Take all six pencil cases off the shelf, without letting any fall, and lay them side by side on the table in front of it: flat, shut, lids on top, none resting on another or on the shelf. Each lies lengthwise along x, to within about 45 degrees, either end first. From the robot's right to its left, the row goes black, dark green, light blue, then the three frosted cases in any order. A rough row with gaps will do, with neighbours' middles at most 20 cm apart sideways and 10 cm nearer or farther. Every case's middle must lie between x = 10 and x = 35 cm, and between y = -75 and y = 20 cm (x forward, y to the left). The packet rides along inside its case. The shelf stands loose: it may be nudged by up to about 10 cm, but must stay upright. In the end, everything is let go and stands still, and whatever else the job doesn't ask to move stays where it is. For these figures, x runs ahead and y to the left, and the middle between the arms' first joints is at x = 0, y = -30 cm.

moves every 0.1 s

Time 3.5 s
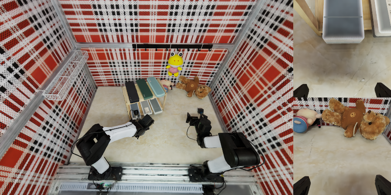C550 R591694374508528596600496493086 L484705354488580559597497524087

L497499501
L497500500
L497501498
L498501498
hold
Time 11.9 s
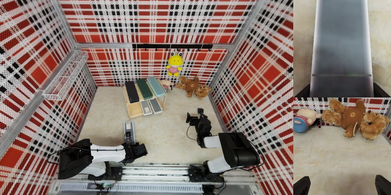C550 R591694374508528596600496493086 L472717320490581558598500518071

L510502505
L508501504
L506501502
L506501500
L505502500
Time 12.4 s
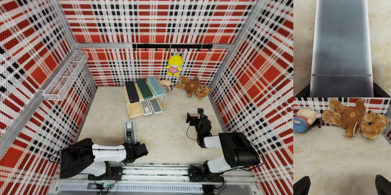C550 R591694374508528596600496493086 L473717321490579560599499517071

L506501500
L505501499
L505501499
L505501499
R491498500499500500500 L505501499499501499516
R481496500497499501500 L505501499499501499516
R469497499495498501500 L505492500499500499515
R463496498493498501500 L503480501
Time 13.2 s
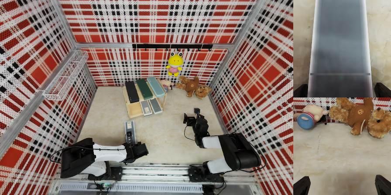C550 R583694373503532595600495498086 L474717321491580559599499517086

R466499497493500501500 L502474502500500499500
R467505495490500500500 L500463503
R468510494489500499500 L495459503
R466510494488500499500 L492456503
R464508494488500499500 L482460506500501503500
